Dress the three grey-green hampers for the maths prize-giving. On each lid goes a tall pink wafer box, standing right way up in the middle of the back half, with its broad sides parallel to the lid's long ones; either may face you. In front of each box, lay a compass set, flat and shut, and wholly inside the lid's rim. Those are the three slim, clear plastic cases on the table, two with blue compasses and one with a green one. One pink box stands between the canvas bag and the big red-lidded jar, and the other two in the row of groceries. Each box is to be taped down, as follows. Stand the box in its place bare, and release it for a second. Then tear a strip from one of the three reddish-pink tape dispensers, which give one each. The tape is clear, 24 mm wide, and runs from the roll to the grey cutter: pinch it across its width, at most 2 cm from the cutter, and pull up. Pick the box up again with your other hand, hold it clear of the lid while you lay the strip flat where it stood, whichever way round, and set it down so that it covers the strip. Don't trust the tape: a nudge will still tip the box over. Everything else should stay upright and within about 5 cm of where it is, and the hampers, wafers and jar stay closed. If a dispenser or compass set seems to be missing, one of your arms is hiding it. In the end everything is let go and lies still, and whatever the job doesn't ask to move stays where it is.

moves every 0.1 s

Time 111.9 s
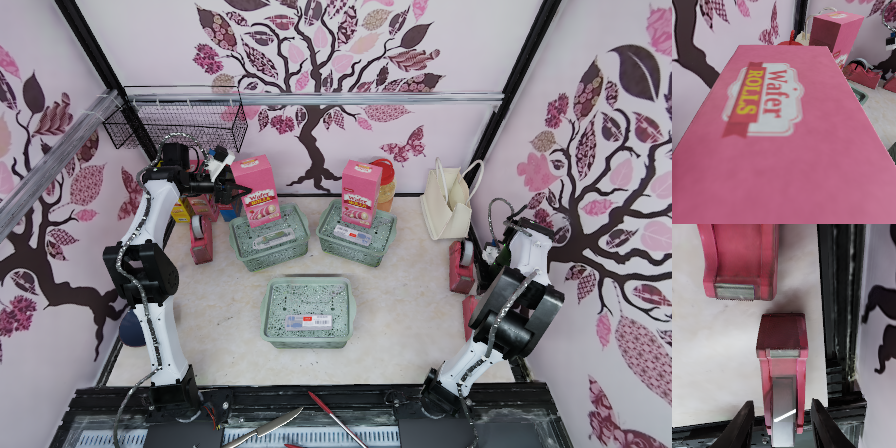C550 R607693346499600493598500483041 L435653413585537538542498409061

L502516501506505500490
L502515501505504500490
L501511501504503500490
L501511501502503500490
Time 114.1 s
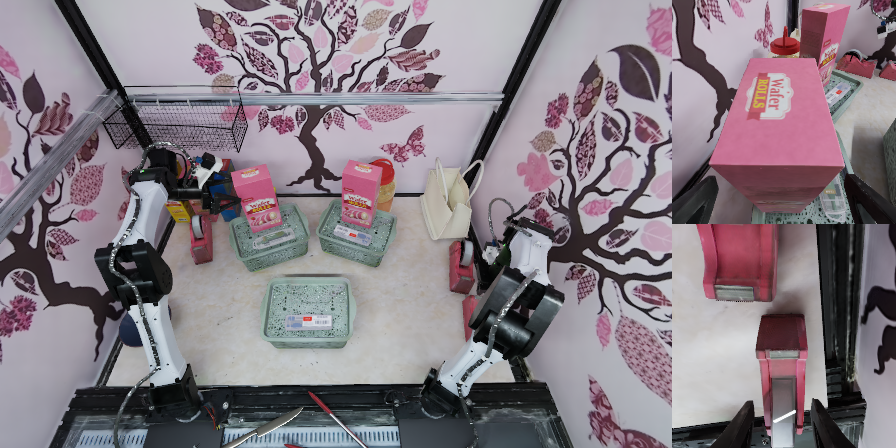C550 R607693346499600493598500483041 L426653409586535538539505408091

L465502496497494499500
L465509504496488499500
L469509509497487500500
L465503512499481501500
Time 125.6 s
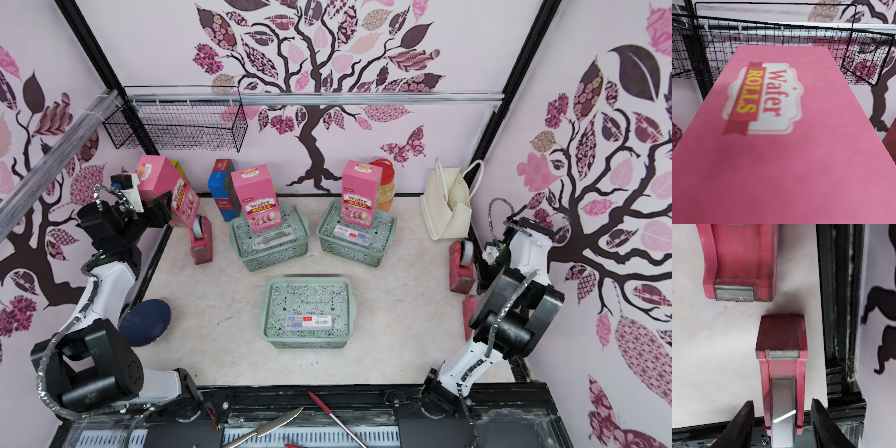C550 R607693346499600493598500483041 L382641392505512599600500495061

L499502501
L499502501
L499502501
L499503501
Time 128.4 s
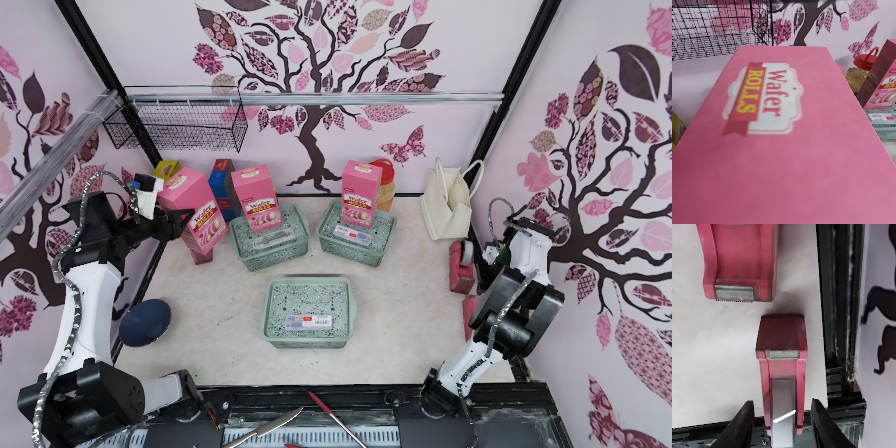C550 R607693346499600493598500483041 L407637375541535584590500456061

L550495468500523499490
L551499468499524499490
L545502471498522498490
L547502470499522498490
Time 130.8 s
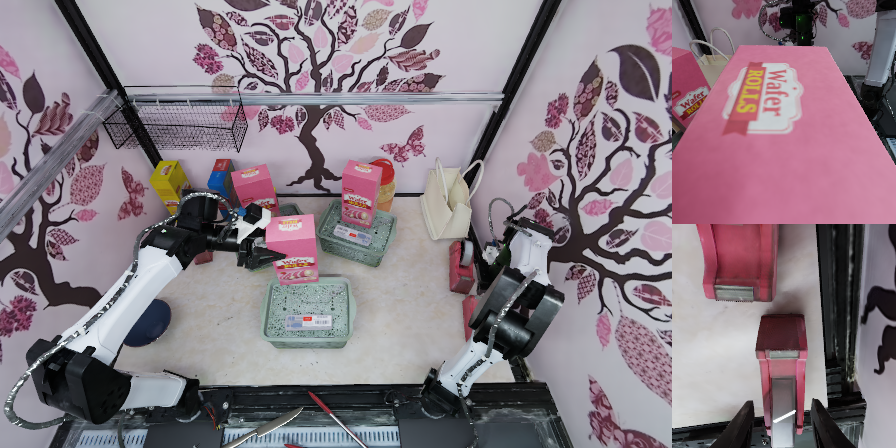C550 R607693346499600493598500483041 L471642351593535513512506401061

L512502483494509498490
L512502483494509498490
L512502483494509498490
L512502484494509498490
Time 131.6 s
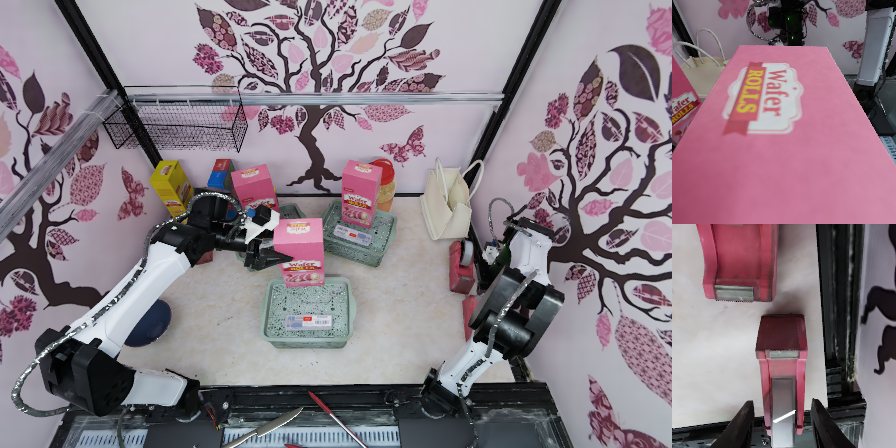C550 R607693346499600493598500483041 L475643350593535508506505400061

L503500485494506498490
L503500485494505498490
L502501487494505498490
L501501491496503499490
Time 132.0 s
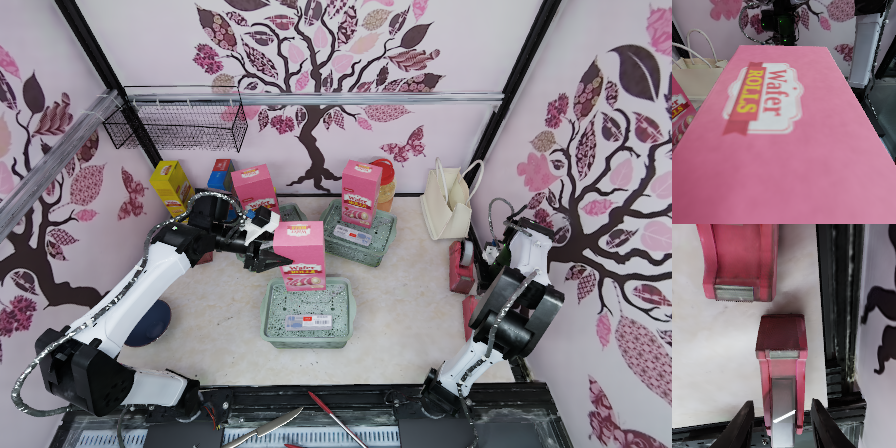C550 R607693346499600493598500483041 L476643348594534503502502400061

L500501494497502500490
L500501497
hold
hold
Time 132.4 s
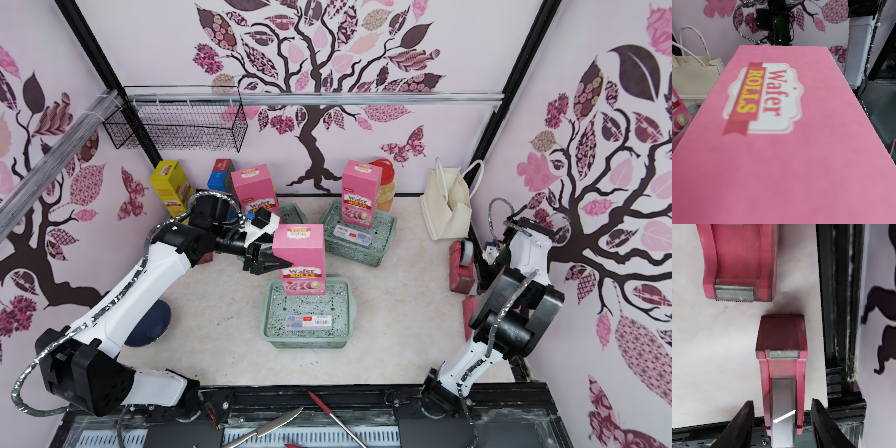C550 R607693346499600493598500483041 L476643346594534501501499400061

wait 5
L501505503502500499490
L502509504504500499490
L502518504503500499490
L501527502
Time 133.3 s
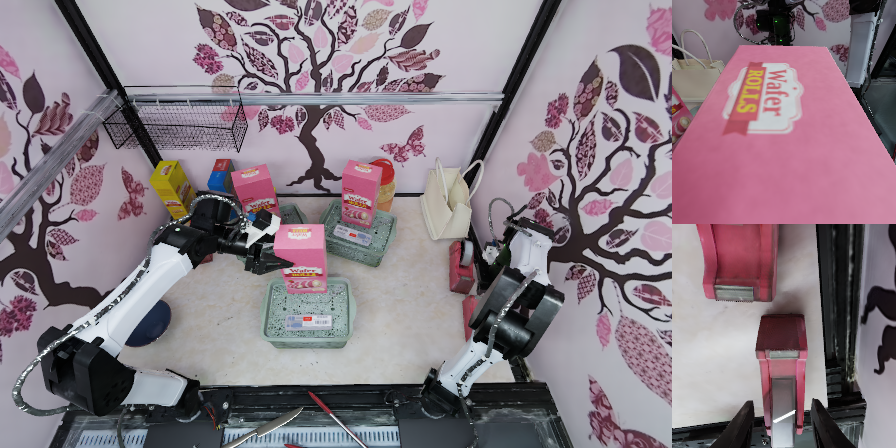C550 R607693346499600493598500483041 L477646347594533501501502400061

L500530501
L500529500
L500524500
L500521499
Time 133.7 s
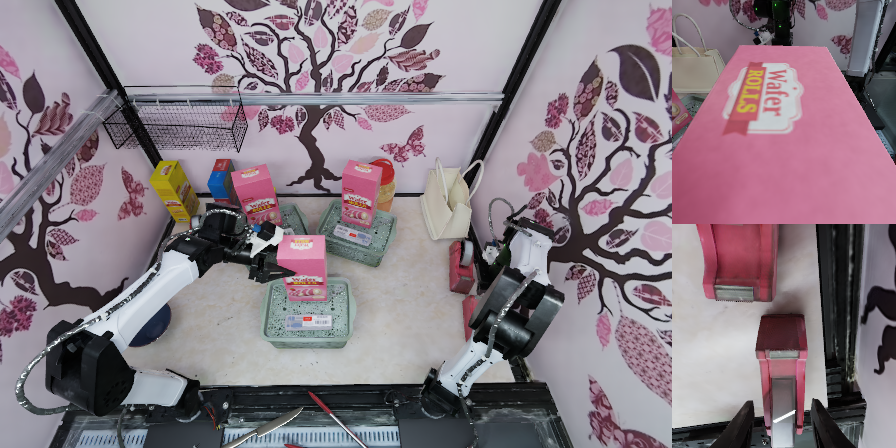C550 R607693346499600493598500483041 L477655347594534500500500400061

L500516499501499499490
L499514497500499500490
L499509497
L499506498
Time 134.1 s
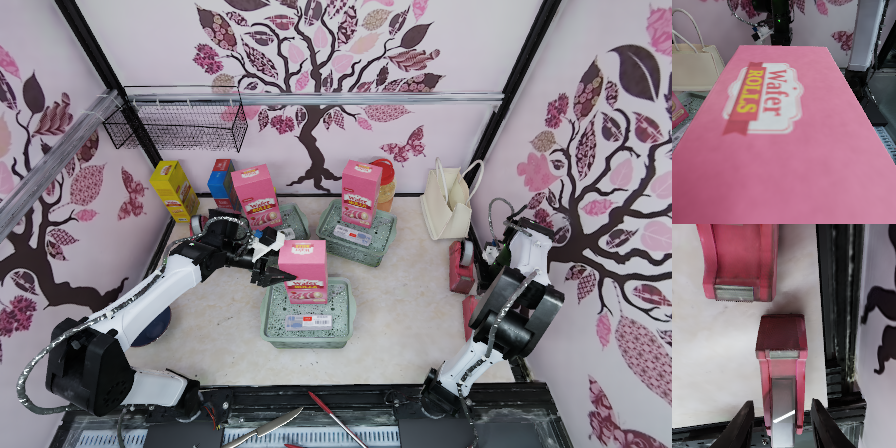C550 R607693346499600493598500483041 L477659347594533500500501400061

L499503498
L498503498
L498504498
L498504498
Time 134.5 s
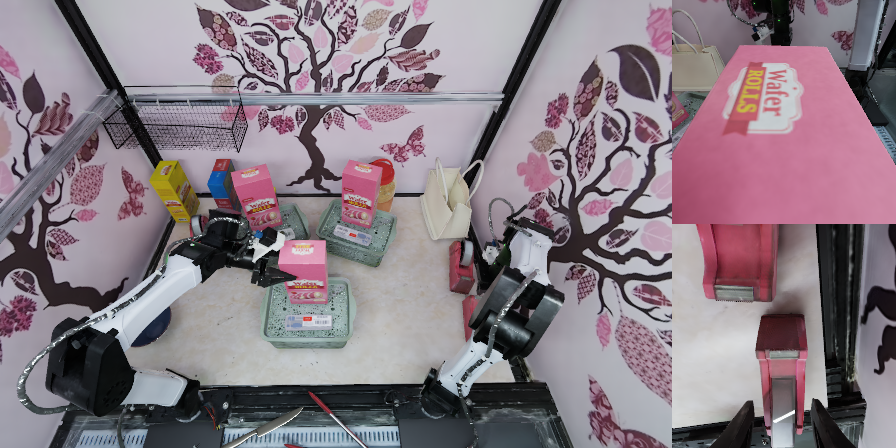C550 R607693346499600493598500483041 L477659347594533500500501400061

R503509503502500499500 L498502498499499500531
R505517506504500498500 L499499499500499500531
R505519506504500498500 L499498500500499500526
R503519504 L499502500
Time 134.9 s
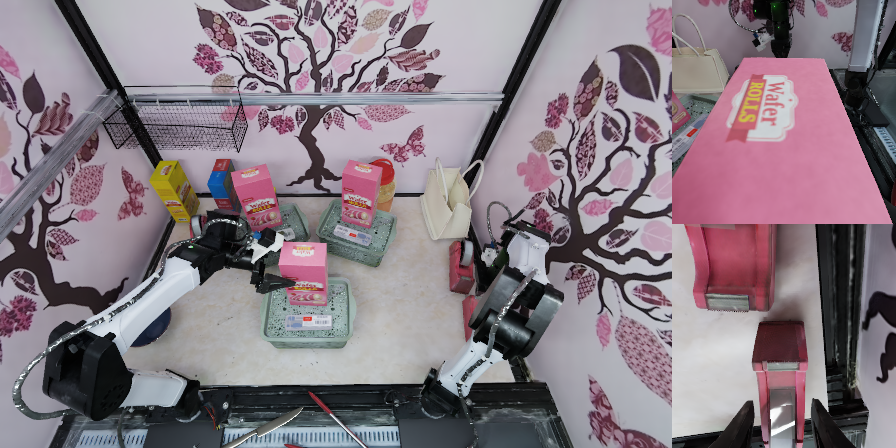C550 R608697347501600495598499483041 L477658346595532501500502400091

R503516503 L499505500
R502516501501500499500 L499506500
R501515500 L499506500
R501512500 L499506500
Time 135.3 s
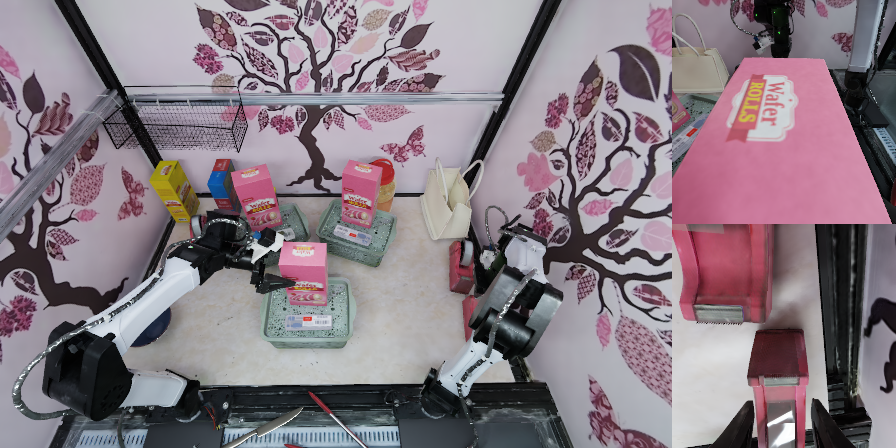C550 R608700347502600497598498483041 L477658346595532501500502400091

R500512498499500501500 L499505500
R498512496498500502500 L500504501
R497513494497500502500 L500503501
R497513493497500502500 L500503501
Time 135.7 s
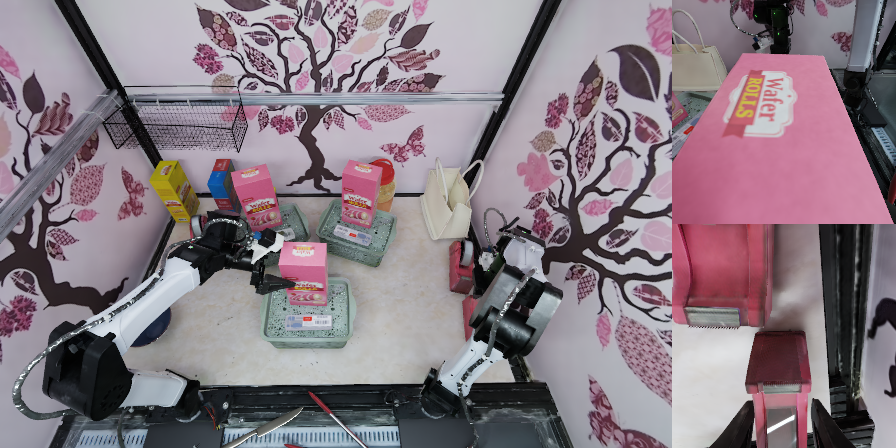C550 R608702347501600496598498483041 L477659346594533501500500400091

R497510494 L500502502
R499508496 L500502501
R499506497
R499506497
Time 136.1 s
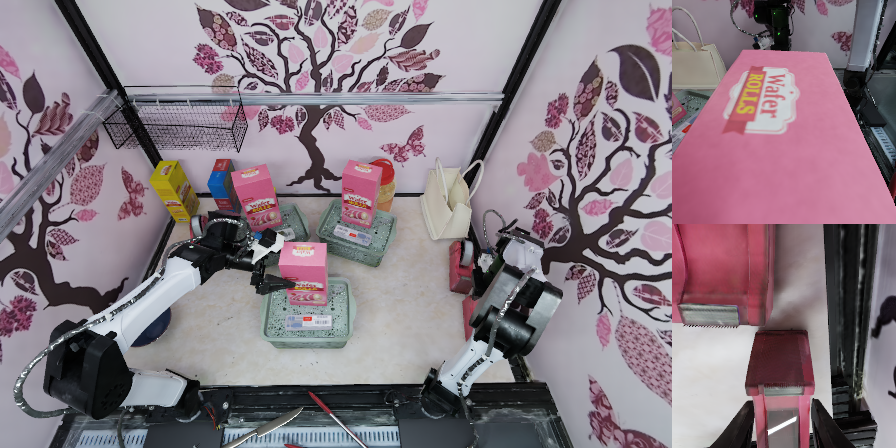C550 R608703347500600495598499483041 L477659346594533500500500400091

R499506497
R499506497
R499505497
R500503498
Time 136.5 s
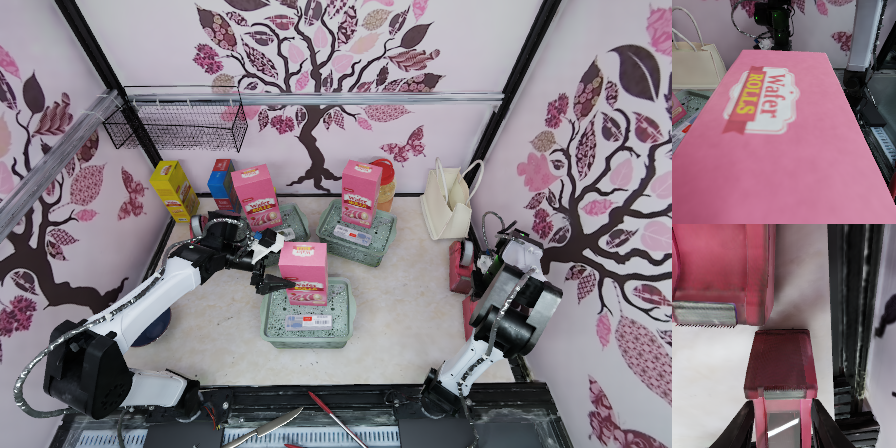C550 R607705346500600494598499482041 L477659346594533500501500400091

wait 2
R500500499
R500500498
R500500498500500500460
R500500498500500500460
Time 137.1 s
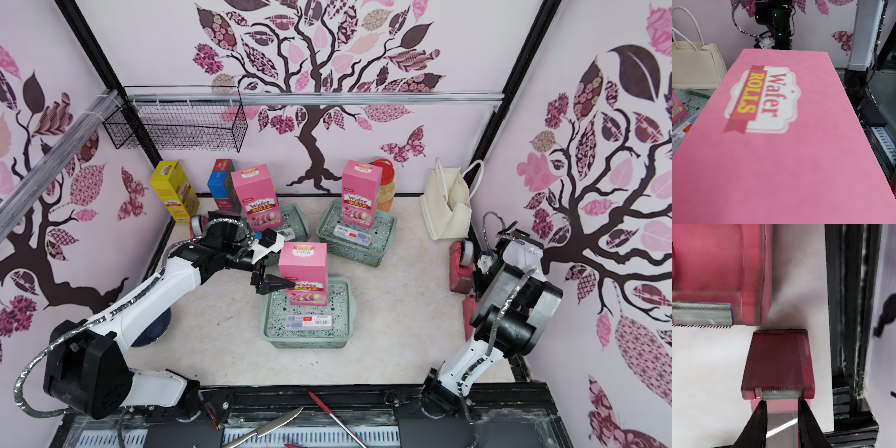C550 R608705346500600494598499482022 L477659346594534501501500400091

R498500499500500501479
R498500499499500501478
R498500499499500501478
R498487497
R498475496
R498476496
R498478496
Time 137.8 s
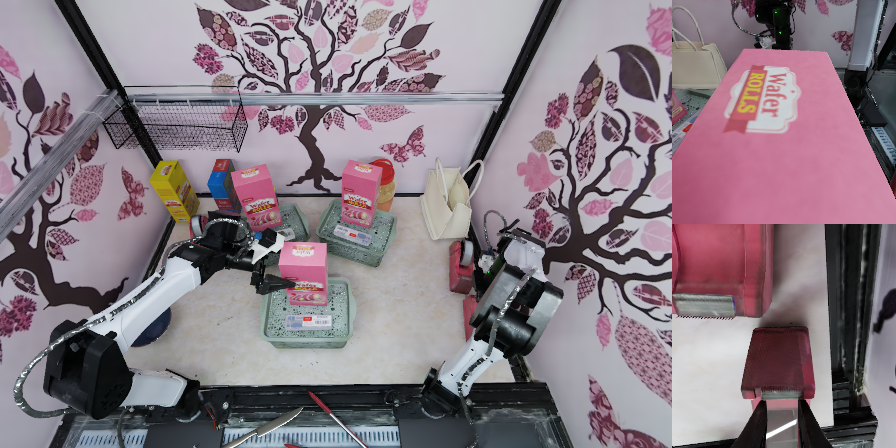C550 R608703345499600493598499482022 L477659346594534501501500400091

R499482498
R499483499
R499483499
R498484498
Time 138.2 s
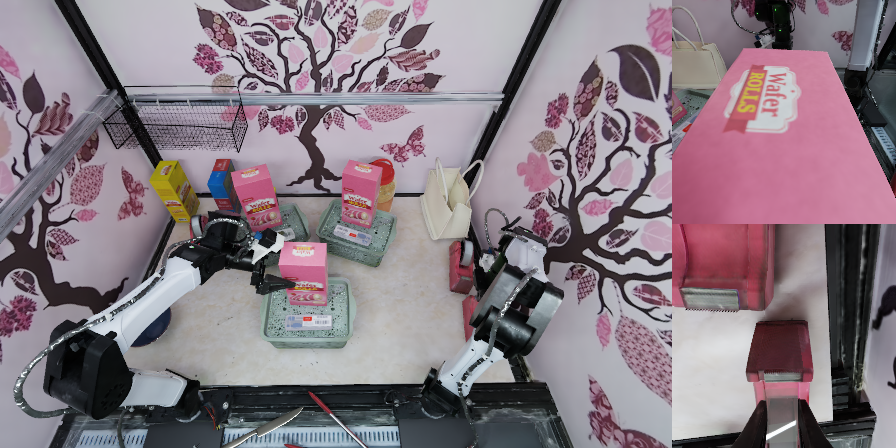C550 R607701345498600492598500482022 L477659346594534501501500400091

R499489500
R501493501
R502496503
R502499504
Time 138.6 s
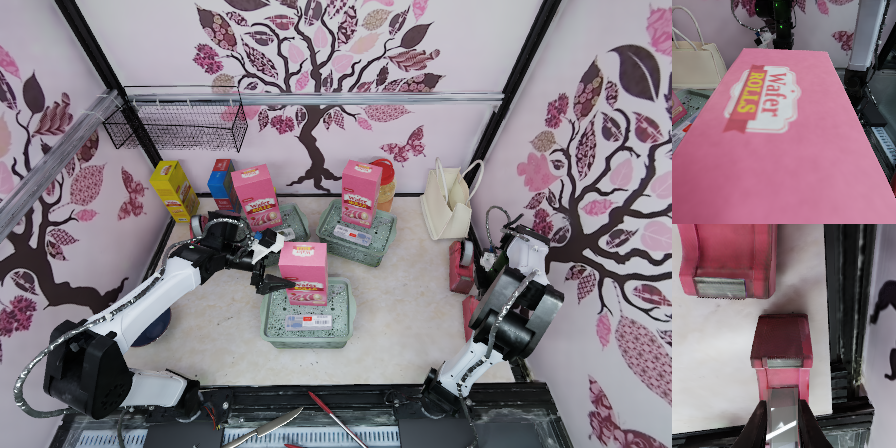C550 R607699344499600492598500482022 L477659346594534501501500400091

R502500503
R502500503
R502500503
R502500503
R501501502
R501501502
hold
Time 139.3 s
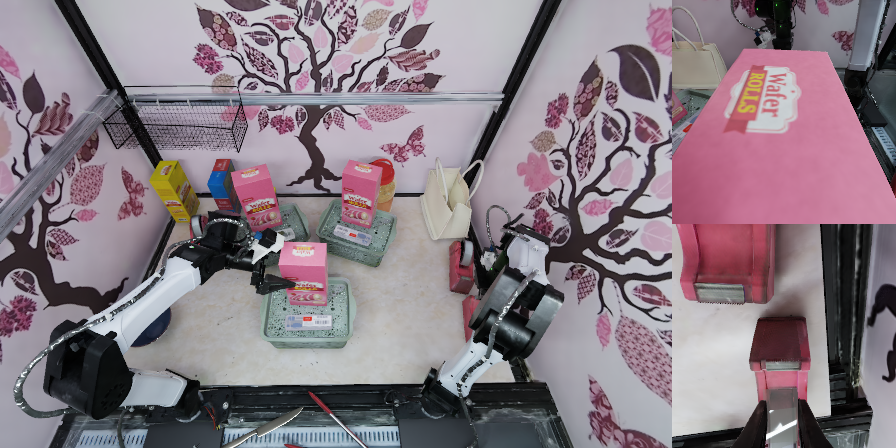C550 R607698345499600493598499482022 L477659346594533501501500400091

hold
hold
hold
R496487494497500502490 L500500500500500500460
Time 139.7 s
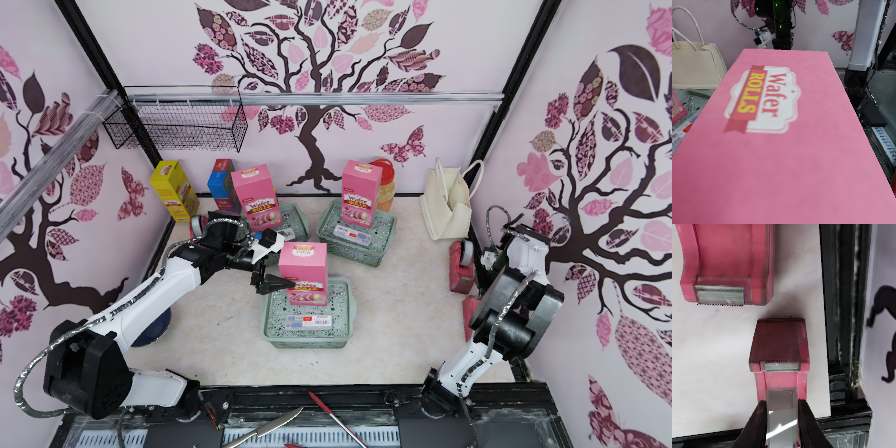C550 R608698345499600493598499482022 L477659346594533501501500400082

R492473490495499503490 L500500500500500500460
R492474490495499503490 L500500500501500500460
R489471491496497503490 L500500500501500500460
R485470492497496503490 L500500500501500500460
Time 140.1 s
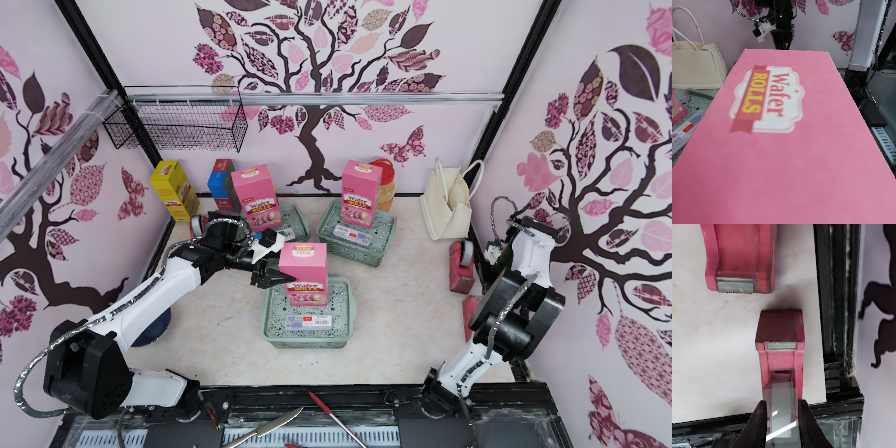C550 R607690345499600493599500483022 L477659346594533501501500400061

R473473497500490503490 L500500500501500500460
R460478500502484503490
R463487498501486503490
R460496497500486505490 L499492498498500501490
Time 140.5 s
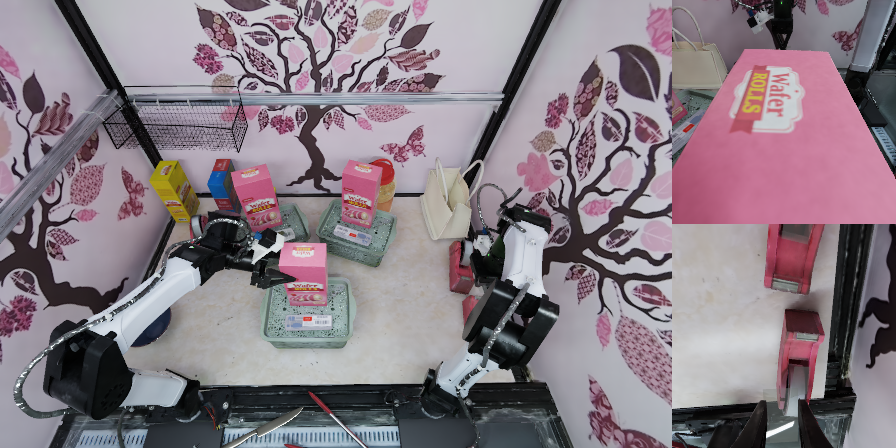C550 R600682347501600498600499495022 L477659346594533501501500400061

R458503496498485505490 L498485496496500501490
R458506496497485505490 L498481494494500502490
R455504497499484505490 L499467494496501501490
R455503496499484505490 L500455494
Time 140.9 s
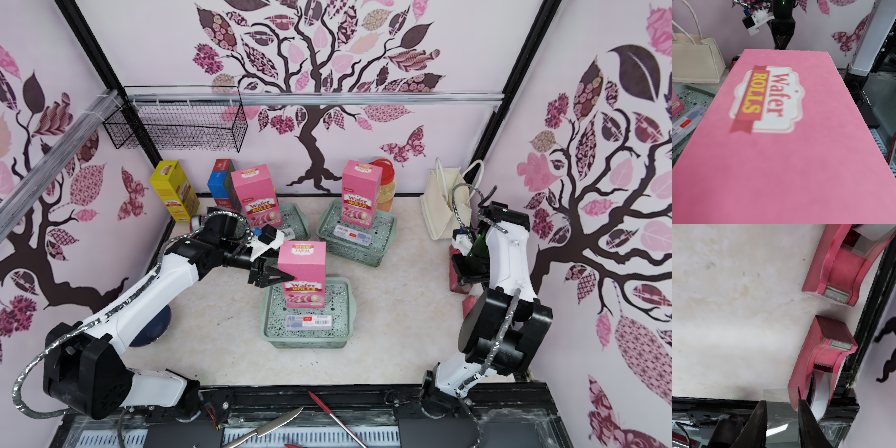C550 R586681348499600499599501514022 L476655345593536500502495400061

R458504496499486505490 L500452494500503498490
R456504497499485505490 L499458485500506497490
R455505497499484505490 L498465476500508497490
R459505496499485504490 L498471473499509497490
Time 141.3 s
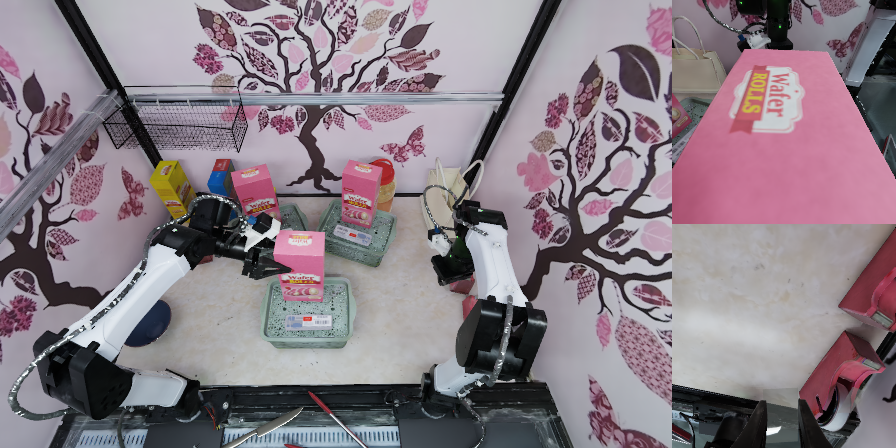C550 R573681348497600500595503531022 L476645343593537499500497400061

R459505497500485504490 L497473463500512496490
R461505497500486504490 L495474453501514495490
R459506498500485504490 L494475446501516494490
R457506498500484504490 L494477442501516494490
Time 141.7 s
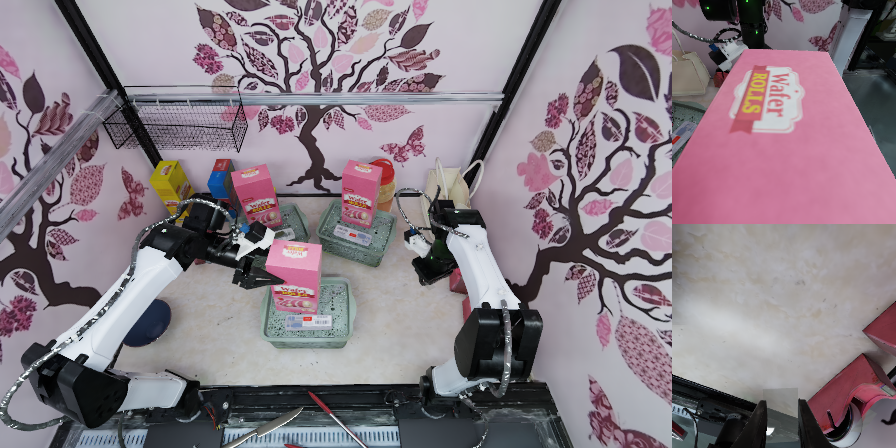C550 R560680348495600502588504548022 L473642333592538491491498400061

R454506498500483504490 L495480443500516493490
R459505497500485504490 L496483450500514493490
R459505497500485504490 L497486459499512494490
R458506498500484504490 L498490467498510495490
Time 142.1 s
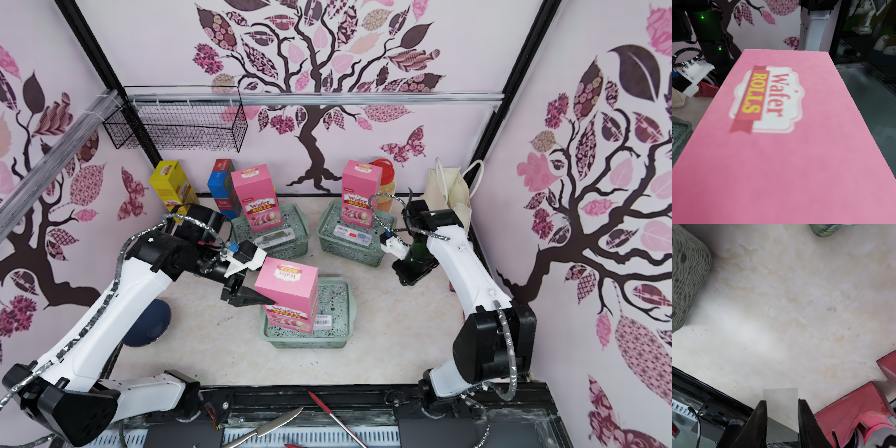C550 R547680348492600503577504563022 L472640321591538483481502402061

R460506499500485503490 L499492474497508495490
R458506499500484503490 L500491480496506495490
R457506501501484503490 L501489484496505494490
R459506503501484503490 L502488488497504494490
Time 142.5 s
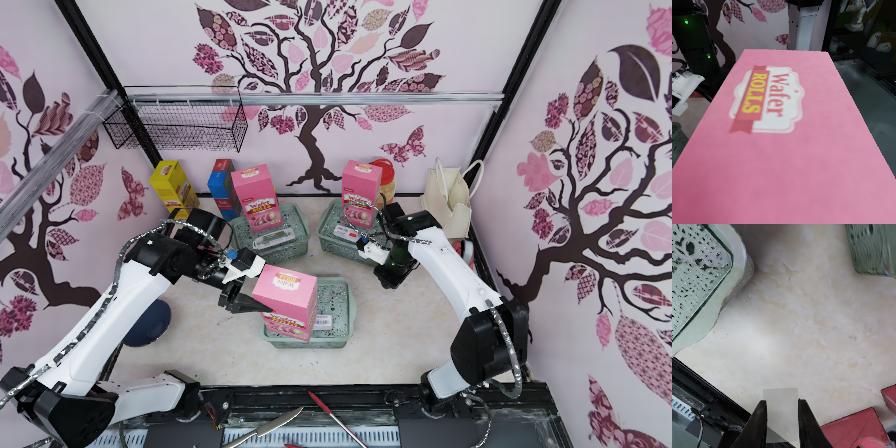C550 R534681347490599503564504576022 L471641318590539480478501402061

R457505503501484504490 L502488489497504494490
R455505503501483504490 L502488489497504494490
R458505503501484503490 L502487489497503494490
R456505502501483503490 L501488491497503494490
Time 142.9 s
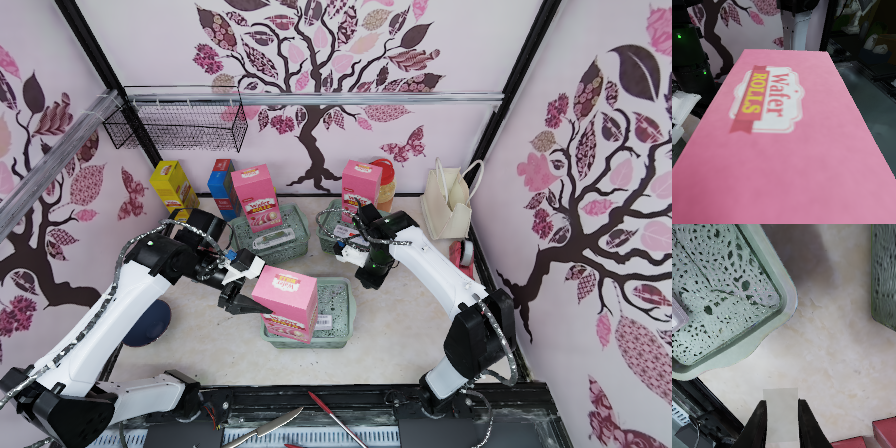C550 R521681347487599504549503587022 L472640317590537479476501403061

R455505502501482503490 L501490493497502495490
R457506501501484503490 L501494496497501497490
R455507500501483503490 L500497499
R455507500501482503490
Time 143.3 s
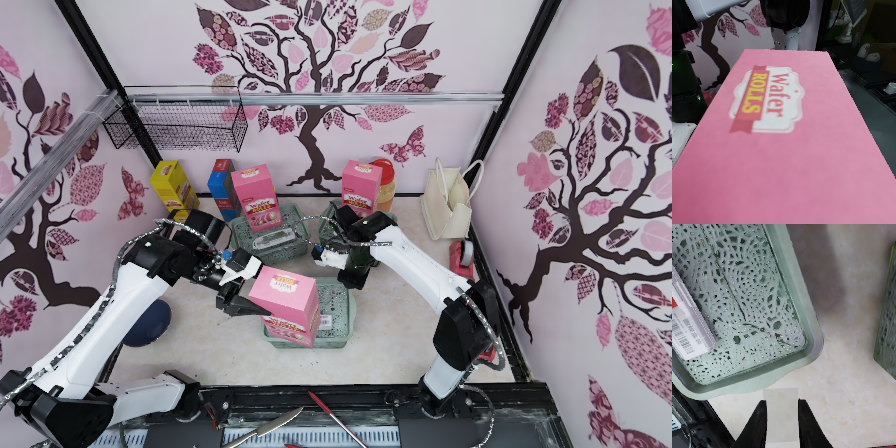C550 R509681347484599504533501594022 L472638315591533476475500403061

R457507500501483503490
R455509500501483503490
R454510500501483503490
R455510500501483503490
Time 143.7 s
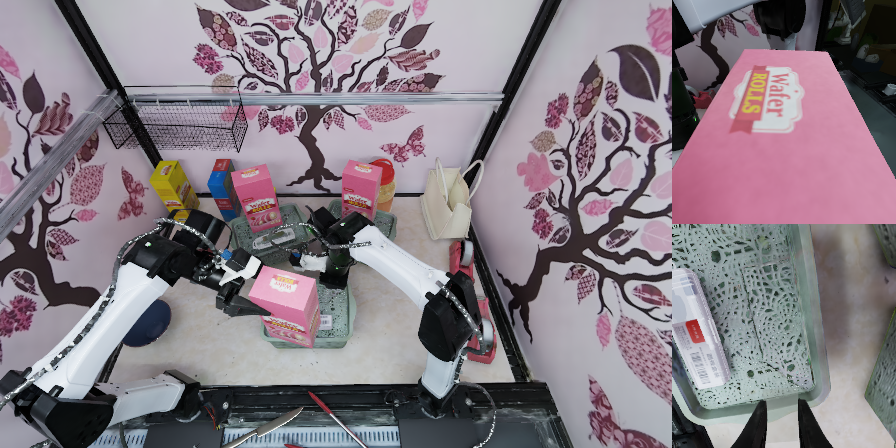C550 R495681347481598504515499599022 L472638315591533476475500403061

R455515501501484503490
R457518501502486503490
R462519502501488503490
R472524502500492502490
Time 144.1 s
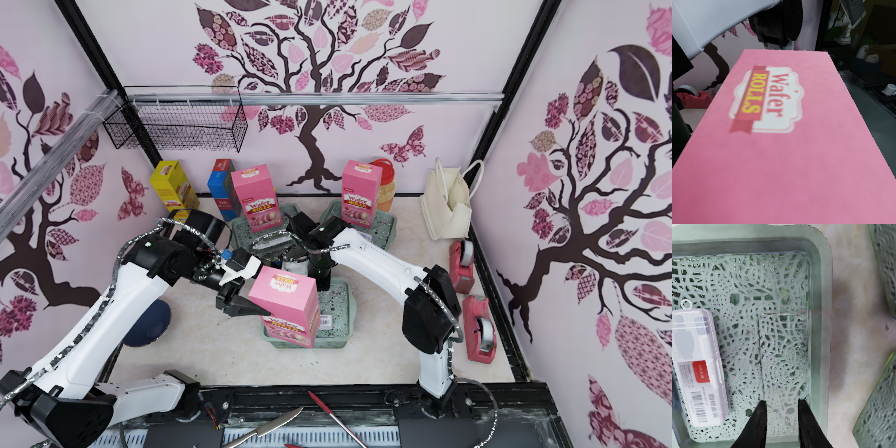C550 R485684347479598504502496600022 L472638315591533476475500403061

R481526503499496502490
R486528502
R489530499
R492528497497499499490
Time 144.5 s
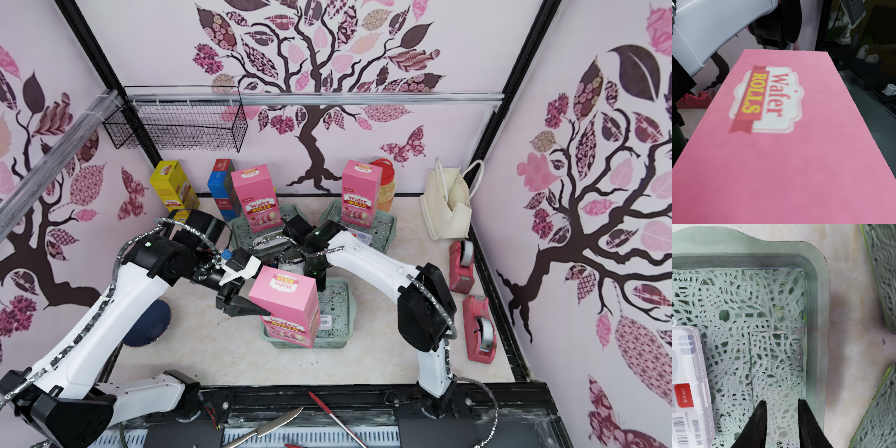C550 R481689349476597506500494600022 L472638315591533476475500403061

R494526495496499498490
R497524493496499498490
R499525493495500497490
R500526492495500497490
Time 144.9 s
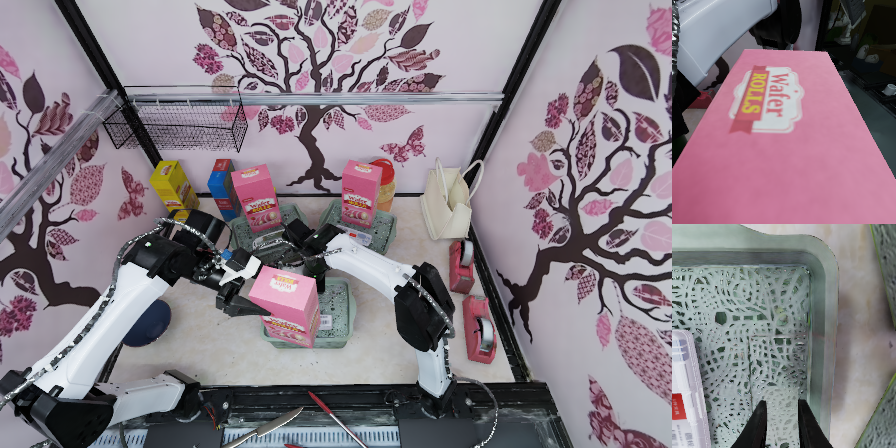C550 R481691348477597506499494600022 L472638315591533476475500403061

R500525492495500497490
R500525491495500497490
R500522492495500497490
R499519493495500497490
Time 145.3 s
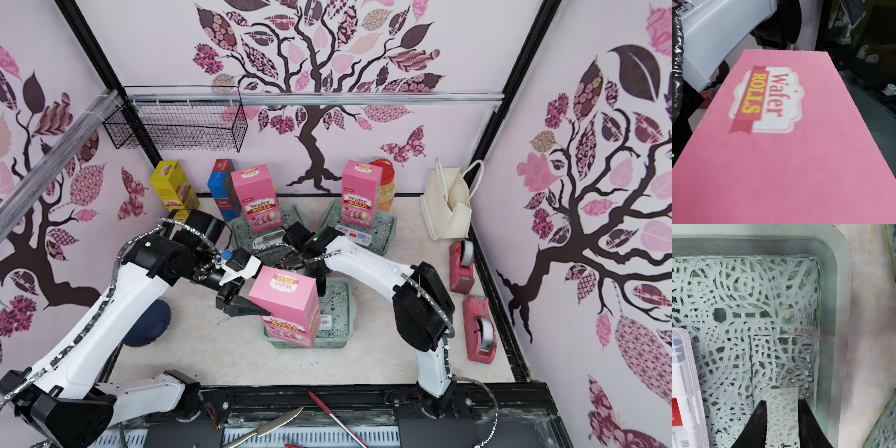C550 R482694348478597504499495600022 L472638315591533476475500403061

R498517494496500498490
R498517494496500498490
R498517494496500498490
R499517494496500498490
R499515494496500498490
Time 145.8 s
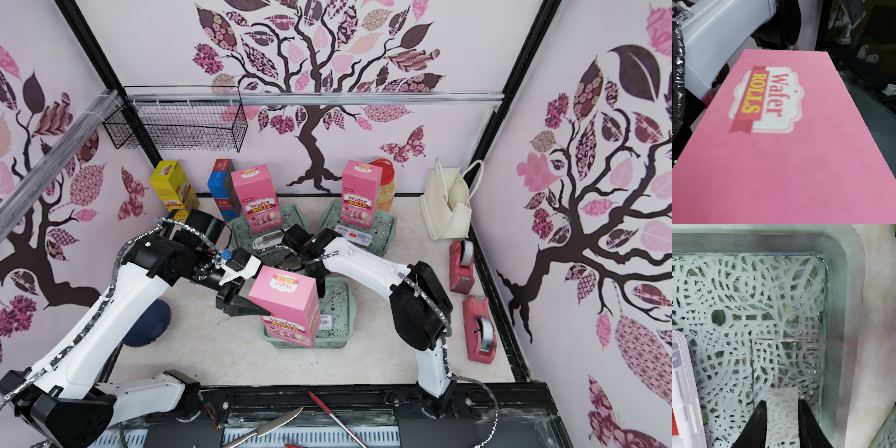C550 R481696347479598503499497600022 L472638315591533476475500403061

R499510496497500499490
R499503498
hold
hold
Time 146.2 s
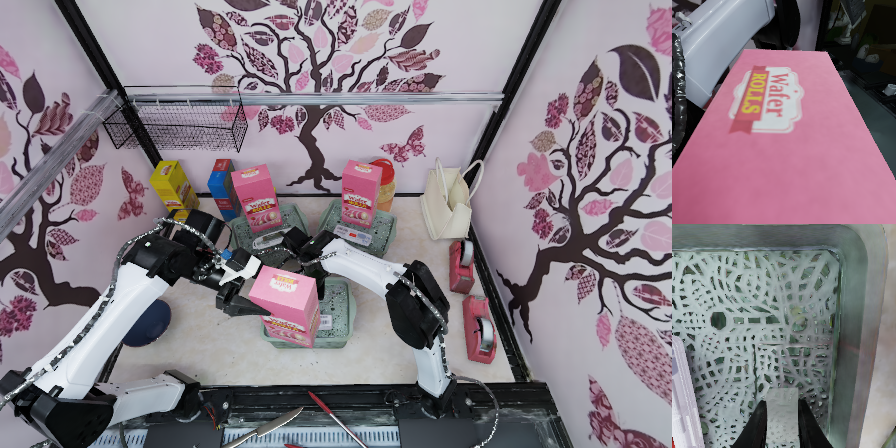C550 R481698346479598501499499600022 L472638315591533476475500403061

hold
hold
R501499500500500500514
R501499500500500500514
R501499500500500500513
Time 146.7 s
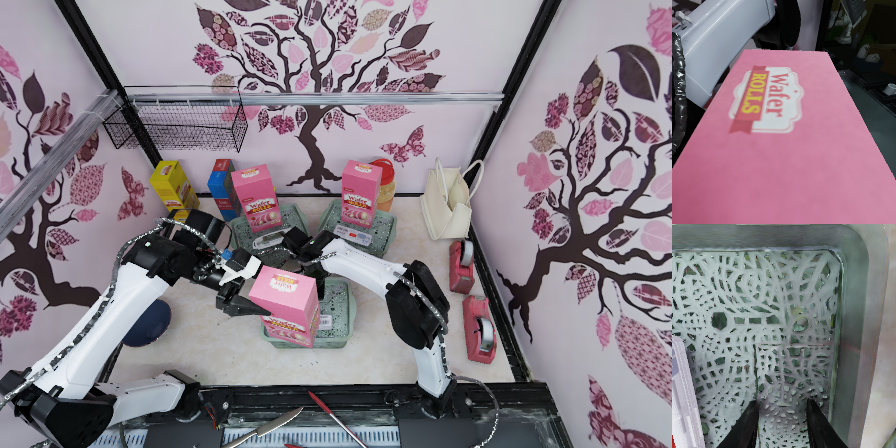C550 R481698346479598501499499600035 L472638315591533476475500403061

hold
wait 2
R505489497499500498500
R510479494497500496500
R511467494498499498500
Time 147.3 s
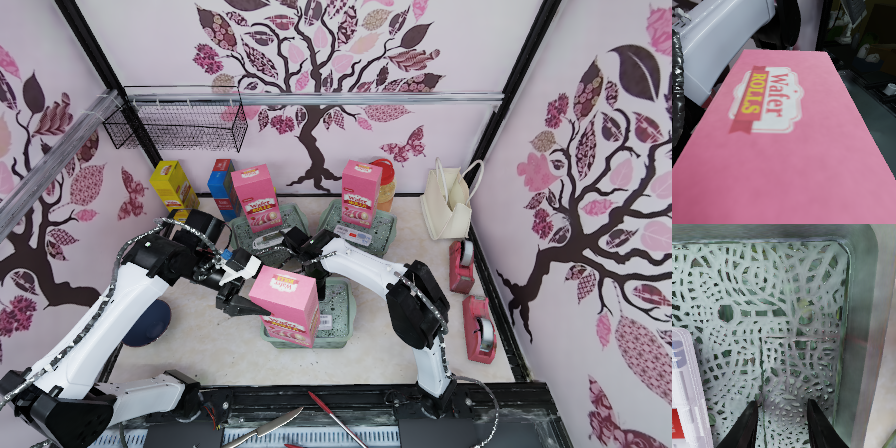C550 R482697345482598499499501600035 L472638315591533476475500403061

R509457497501499501500
R521461495502498502500
R533463492503497503500
R529471494503497503500
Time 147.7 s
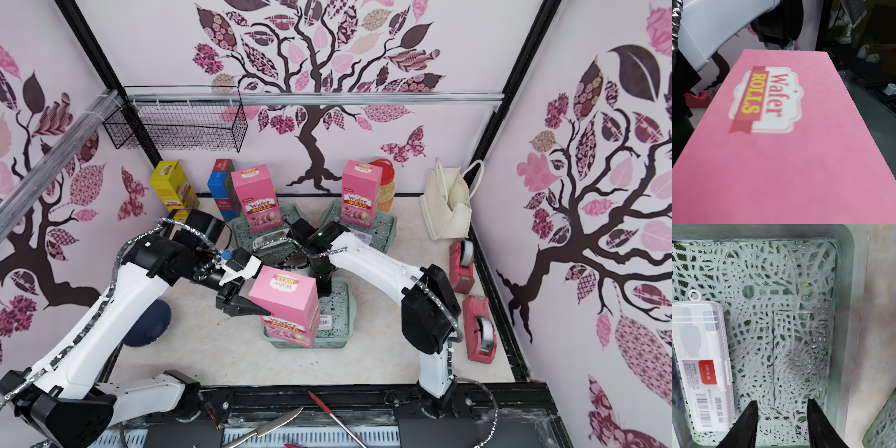C550 R488687343480598500498500600035 L472638315591533476475500403061

R534482491501497501500
R535491489500496500500
R540495487500496500500
R542492487501497501500
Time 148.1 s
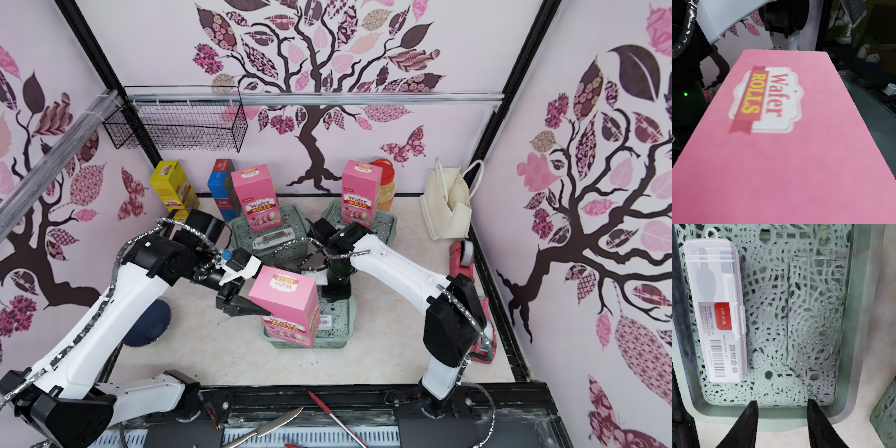C550 R499686340481598498498501600035 L472638315591533476475500403061

R542489487502497502500
R541491485501496501500
R542494485501496500500
R543496484500496500500
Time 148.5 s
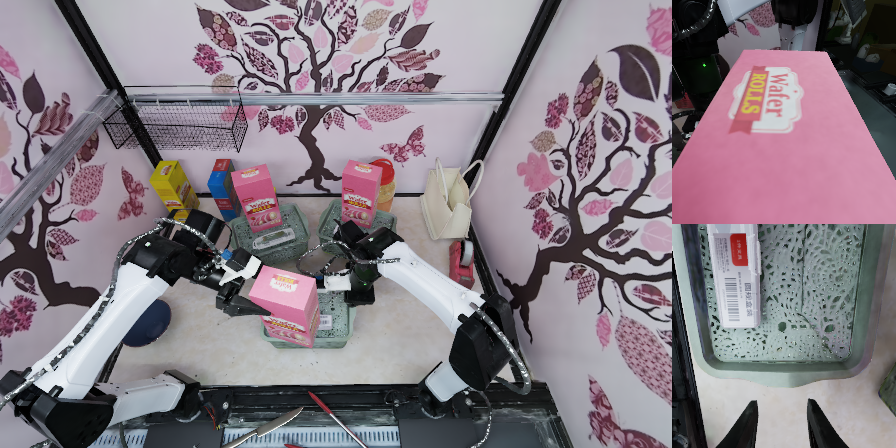C550 R513684336480598499497500600035 L472638315591533476475500403061

R542497483500496500500
R542496483500496500500 L503497515501497500490
R542497482500496500500 L506494529502493500490
R532497486500497500500 L506494531502492500490
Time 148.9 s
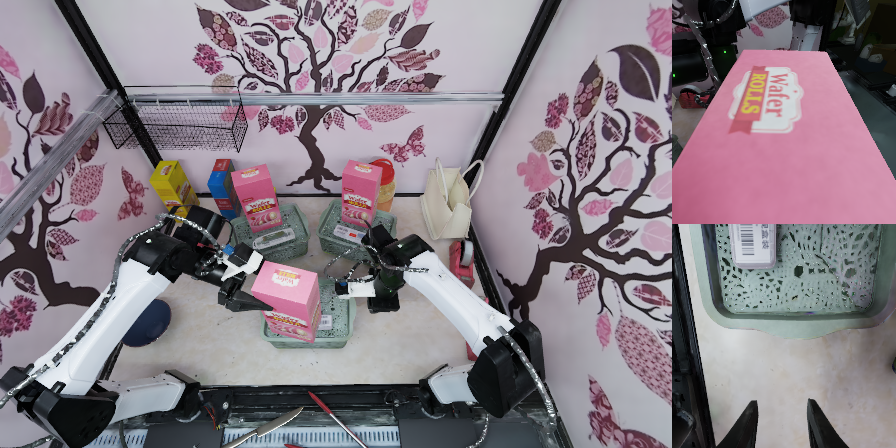C550 R526684332480598500498500600035 L473637319592533479477500403061

R524498488500498500500 L506496539502490499490
R518498492501499500500 L506495544502488499490
R517499493500500500500 L507494551503487499490
R514497495 L505494540503490499490
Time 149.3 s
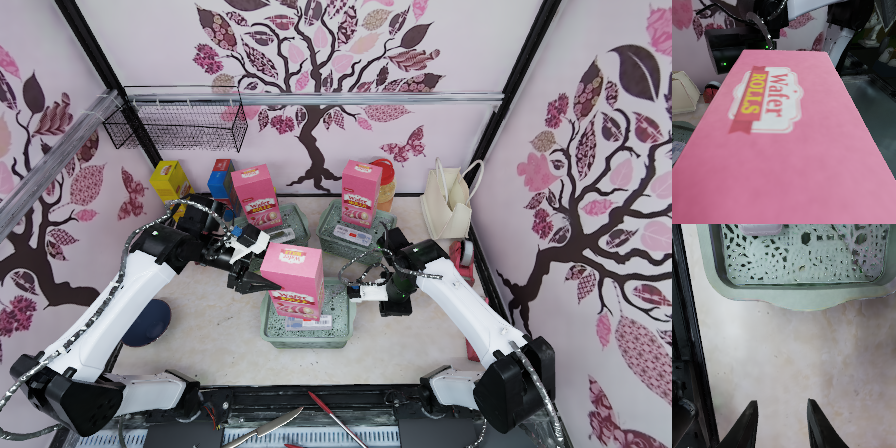C550 R532684330480598501500499600035 L475636330594533488487501401061

R508497495 L504497537503491499490
R504498495 L504500534503491499490
R502498495 L504501535503491499490
R502498496 L503502533503492499490
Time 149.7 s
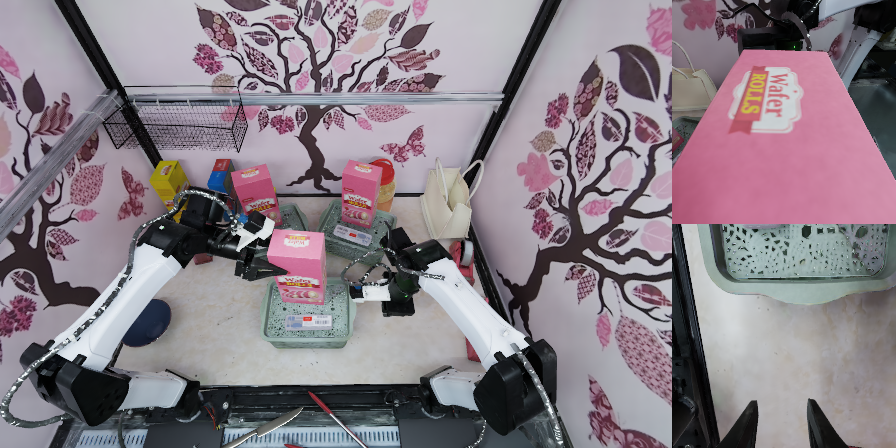C550 R533684330480598501499499600035 L476636338594533495494501400061

R502498496 L502503529503493499490
R502498496 L501505522502494499490
R502498498 L501507516501496500490
R501499499 L500511513500497500490
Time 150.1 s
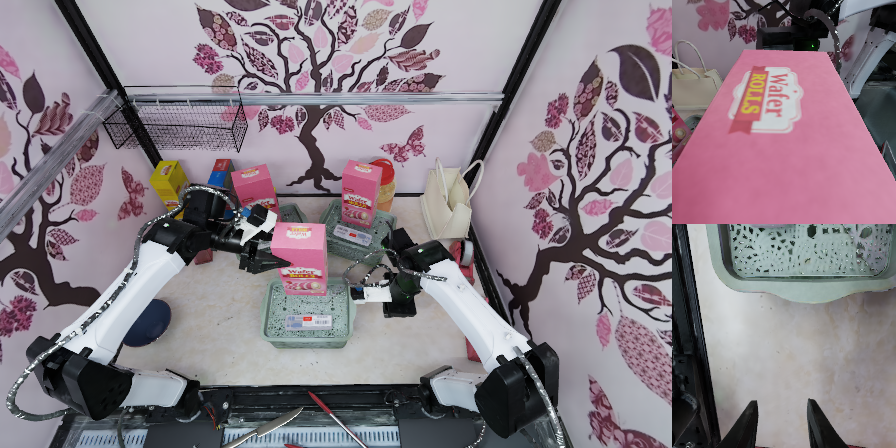C550 R534683329480598500498499600035 L477636343595532498497502400060

L500514512499497501490
L500516511499497501490
L500516511499497501490
L500513510500497501490
